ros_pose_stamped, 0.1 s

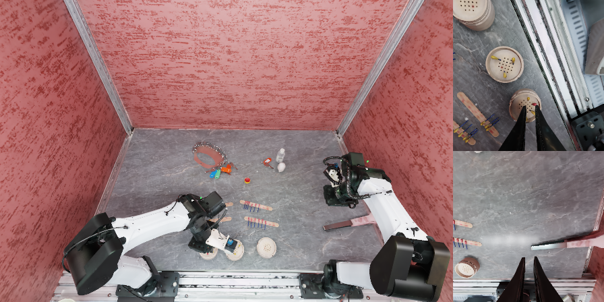R 255 -336 136, 21 0 -98, 0 -100 0, 13. L 103 98 72, -21 -27 -94, -91 40 9, 13. Camera -124 56 882, 63 -1 -77, 1 -100 1
right_pose: {position: {x: 0.2551, y: -0.3357, z: 0.1359}, orientation: {x: -0.995, y: 0.001, z: -0.104, w: 0.001}}
right_gripper: {position: 0.0128}
left_pose: {position: {x: 0.1033, y: 0.0976, z: 0.0721}, orientation: {x: 0.544, y: -0.821, z: 0.053, w: 0.163}}
left_gripper: {position: 0.0128}

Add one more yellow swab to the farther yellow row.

right_pose: {position: {x: 0.2551, y: -0.3356, z: 0.1359}, orientation: {x: -0.995, y: 0.001, z: -0.104, w: 0.001}}
right_gripper: {position: 0.0137}
left_pose: {position: {x: 0.1028, y: 0.0962, z: 0.0718}, orientation: {x: 0.538, y: -0.824, z: 0.052, w: 0.168}}
left_gripper: {position: 0.0138}
